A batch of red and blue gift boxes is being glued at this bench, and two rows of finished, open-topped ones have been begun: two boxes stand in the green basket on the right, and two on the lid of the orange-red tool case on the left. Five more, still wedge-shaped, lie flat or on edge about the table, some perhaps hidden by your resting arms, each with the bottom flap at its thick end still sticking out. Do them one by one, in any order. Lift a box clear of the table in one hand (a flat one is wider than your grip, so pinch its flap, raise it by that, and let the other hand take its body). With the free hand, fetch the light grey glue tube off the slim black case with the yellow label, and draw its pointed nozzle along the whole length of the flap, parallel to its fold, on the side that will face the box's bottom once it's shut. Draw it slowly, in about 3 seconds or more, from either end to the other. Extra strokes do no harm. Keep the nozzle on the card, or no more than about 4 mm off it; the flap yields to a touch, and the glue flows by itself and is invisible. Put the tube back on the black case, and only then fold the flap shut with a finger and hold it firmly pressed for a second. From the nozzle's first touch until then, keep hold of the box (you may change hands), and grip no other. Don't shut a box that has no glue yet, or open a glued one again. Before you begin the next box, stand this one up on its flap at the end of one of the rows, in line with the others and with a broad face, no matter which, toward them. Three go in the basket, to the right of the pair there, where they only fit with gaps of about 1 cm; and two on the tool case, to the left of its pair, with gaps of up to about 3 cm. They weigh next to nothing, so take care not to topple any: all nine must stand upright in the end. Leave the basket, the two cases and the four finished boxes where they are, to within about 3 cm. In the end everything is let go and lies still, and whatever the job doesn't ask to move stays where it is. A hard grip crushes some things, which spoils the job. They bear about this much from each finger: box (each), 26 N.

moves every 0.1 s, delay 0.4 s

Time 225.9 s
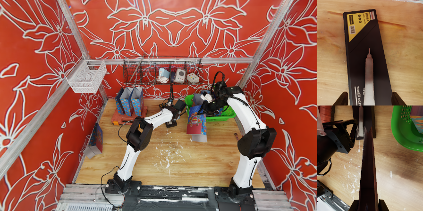C548 R562664384448584515585551514025 L520697410493577563599500511050

R499500502
hold
hold
hold
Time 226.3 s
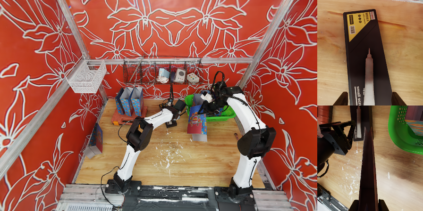C548 R563664386449584516586549515025 L520697410493577563599500511050

hold
hold
L500506504
L499512508
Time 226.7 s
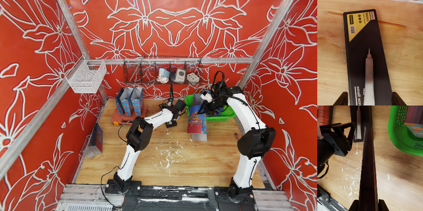C548 R563664386449584517586549515025 L520697410493577564599500511050

L498520512
L497523514
L497522514
L498515510
L499513506
L500512504
L499513502
